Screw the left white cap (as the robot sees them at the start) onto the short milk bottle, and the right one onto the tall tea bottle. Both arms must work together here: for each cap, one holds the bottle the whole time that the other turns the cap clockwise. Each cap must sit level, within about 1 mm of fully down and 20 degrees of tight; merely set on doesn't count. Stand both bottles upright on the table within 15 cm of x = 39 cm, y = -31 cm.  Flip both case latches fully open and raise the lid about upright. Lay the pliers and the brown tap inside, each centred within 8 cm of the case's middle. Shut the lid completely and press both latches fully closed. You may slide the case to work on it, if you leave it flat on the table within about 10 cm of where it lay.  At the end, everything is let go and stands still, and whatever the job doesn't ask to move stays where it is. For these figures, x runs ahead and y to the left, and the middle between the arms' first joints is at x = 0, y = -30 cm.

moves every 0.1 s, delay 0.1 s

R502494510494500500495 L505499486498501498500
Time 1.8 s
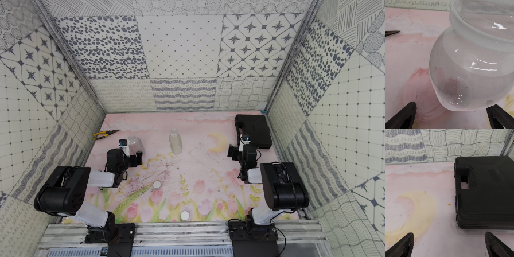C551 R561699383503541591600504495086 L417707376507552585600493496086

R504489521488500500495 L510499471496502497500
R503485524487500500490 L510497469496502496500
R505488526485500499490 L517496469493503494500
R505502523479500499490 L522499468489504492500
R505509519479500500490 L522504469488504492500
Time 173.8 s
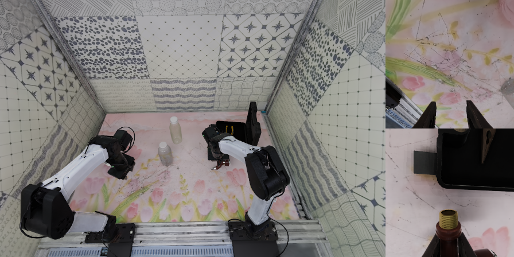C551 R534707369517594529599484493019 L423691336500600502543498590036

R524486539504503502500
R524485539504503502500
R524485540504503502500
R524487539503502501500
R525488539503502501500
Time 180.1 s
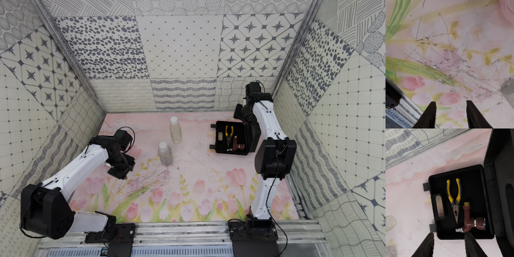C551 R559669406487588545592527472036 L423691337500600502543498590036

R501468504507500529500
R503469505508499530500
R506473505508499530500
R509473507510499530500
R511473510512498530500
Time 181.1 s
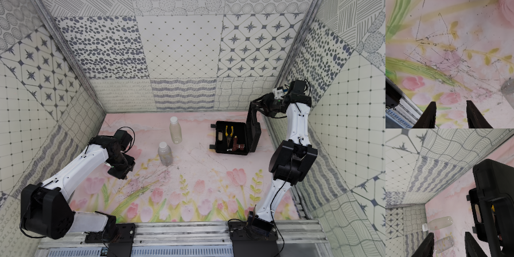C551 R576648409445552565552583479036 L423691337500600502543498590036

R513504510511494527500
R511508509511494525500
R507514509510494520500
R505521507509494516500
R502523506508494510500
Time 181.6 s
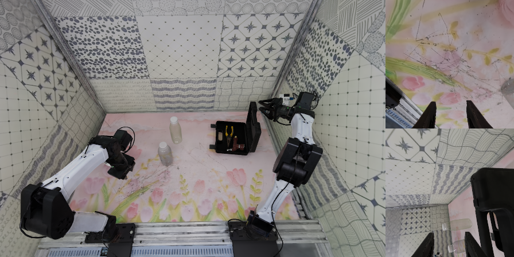C551 R582652410433527569526596487036 L423691337500600502543498590036

R501523505507495506500
R501524504505496504500
R501525504503496504500
R501527503501497503500
R501528503500497503500
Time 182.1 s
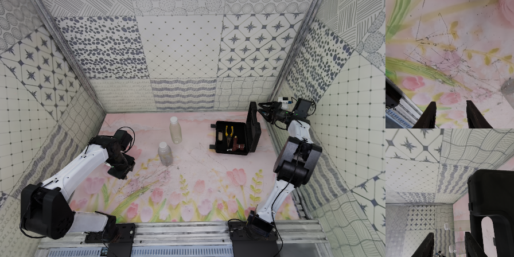C551 R583655411431518570521598495036 L423691337500600502543498590036

R501530502498497503500
R501531502498497504500
R501532502498497504500
R501533501498498503500
R501531501497498503500
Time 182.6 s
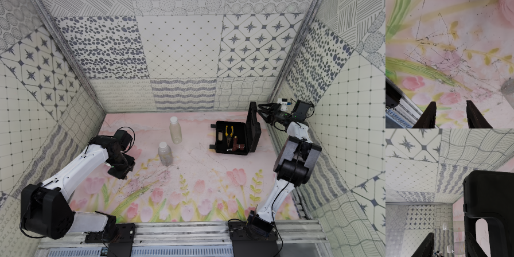C551 R583658411430517570521598497036 L423691337500600502543498590036

R501527501497498503500
R501524502498498503500
R501524502498498503500
R501524501498498503500
R501525501497498503500
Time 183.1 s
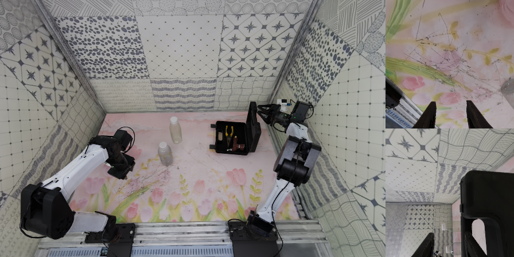C551 R583659412430517570521598497036 L423691337500600502543498590036

R500522500496498503500
R500512500498498502500
R499502499
R498498499
R499498499
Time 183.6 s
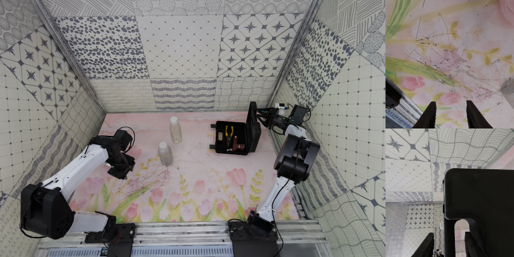C551 R583666412428517568518598494036 L423691337500600502543498590036

hold
hold
R497499500
R494498501
R494498501
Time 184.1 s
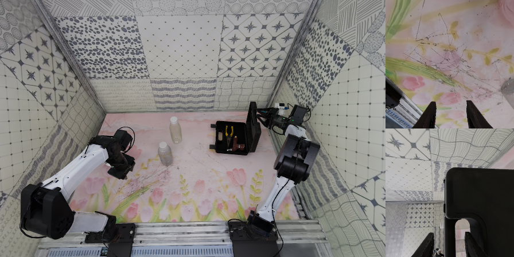C551 R583666412428517567518598495036 L423691337500600502543498590036

R493498501
R492497501
R490496502
R489494503
R490492503
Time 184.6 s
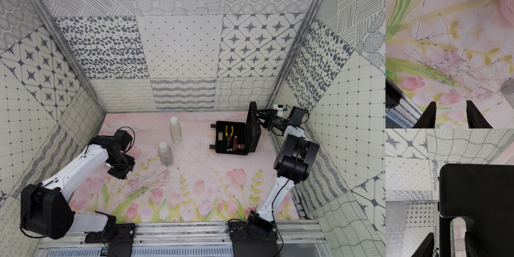C551 R581668411428517567517598494036 L423691337500600502543498590036

R492491503502502498500
R494492502501502498500
R494492502
R495492502
R495492502
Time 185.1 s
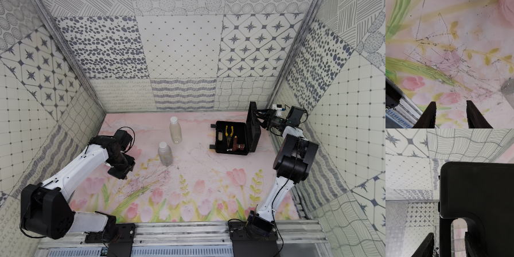C551 R580668411427516567517598495036 L423691337500600502543498590036

R495492502
R496492501
R498493500
R501495499
R502498499
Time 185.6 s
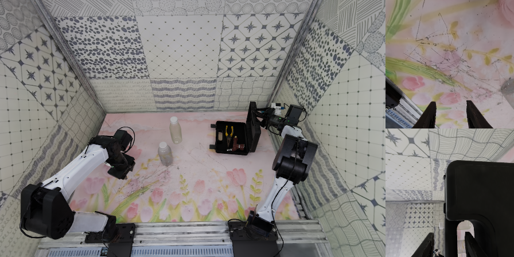C551 R579666412428517567519598495036 L423691337500600502543498590036

hold
R501502500
hold
R501501500500500501492
R501502500500500501492
R501502500501500500484
R501502501501500499484
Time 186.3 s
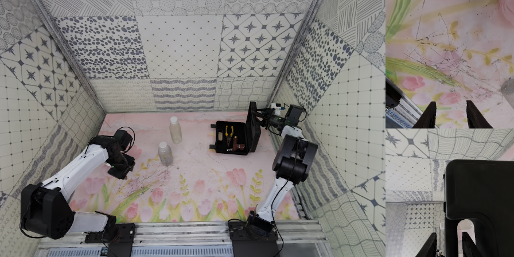C551 R578666412429518568518598494027 L423691337500600502543498590036

R501502501501500499485
R500500501502499499488
R500500501502499499492
R500500501502499499493
R500500501502499499493
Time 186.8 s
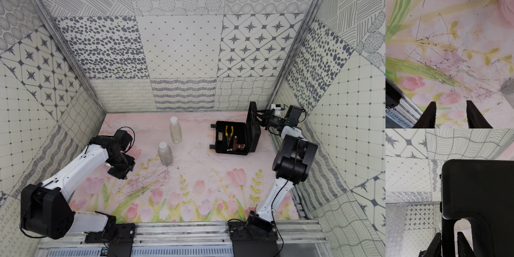C551 R579667412429518568518598493018 L423691337500600502543498590036

hold
R495501502
R490502502502499500490
R482504503502500495490
R475507503500500491490
R469510504498501484490
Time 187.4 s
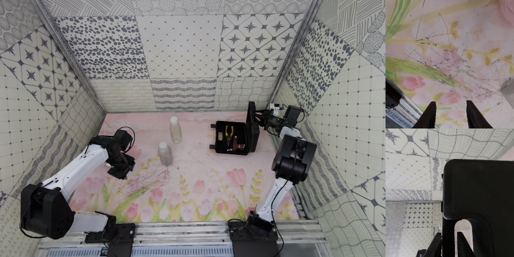C551 R576667412428518567520598496017 L423691337500600502543498590036

R467513504496502480490
R467516504496502476490
R469517503496502474490
R473520503496501474490
R476522502496499474490
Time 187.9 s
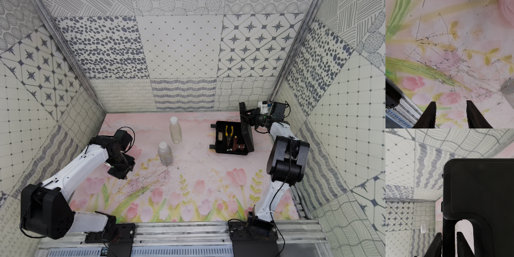C551 R562671414435536567543590494017 L423691337500600502543498590036

R481523500497497474490
R485525499497496474490
R490527497498494474490
R495529496499492473490
R500531496500490472490
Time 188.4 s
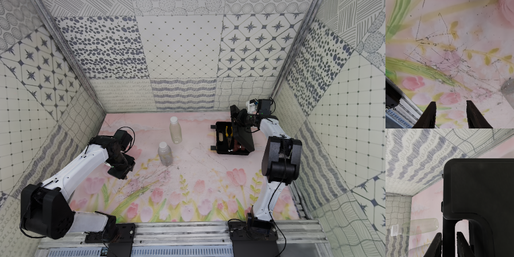C551 R552677413444555562567574495017 L423691337500600502543498590036

R504533496500489472490
R507534497501489471490
R510536497503489471490
R513538497504489470490
R516540496505489470490
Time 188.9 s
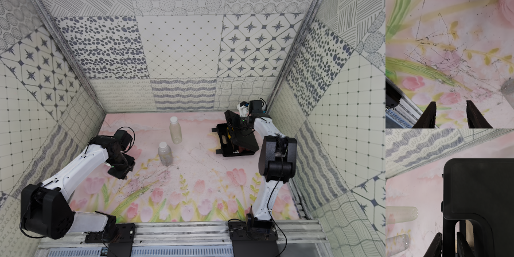C551 R548686410451568555583555507017 L423691337500600502543498590036

R519542496505489469490
R521543496506490469490
R523541497506491471490
R523538498506493474490
R522532499505495478490
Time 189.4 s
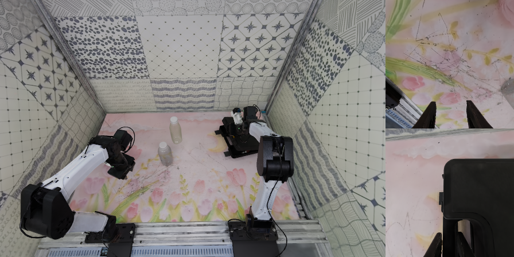C551 R549698406463577553593528524017 L423691337500600502543498590036

R519523501503498483490
R517519501503500486490
R515518502502501487490
R515518502503501487490
R515517502502501487490
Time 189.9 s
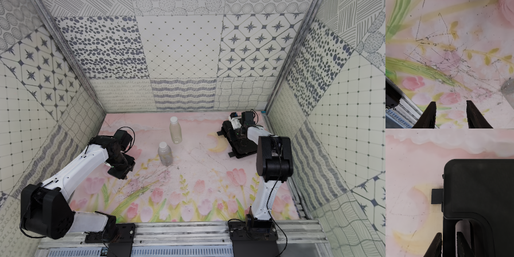C551 R551704405471579555594514530017 L423691337500600502543498590036

R515517502502501488490
R515516502502501488490
R515516503502501488490
R514513503502502490490
R514511504501502491490
